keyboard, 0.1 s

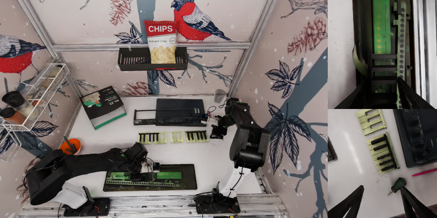R 279 768 484, -32 94 11, 33 0 94, 74. L -96 842 270, 41 91 -1, -2 -1 -100, 57. Camera 874, 0 76 65, 100 0 0

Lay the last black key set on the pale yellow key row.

L> r12 w1 x8
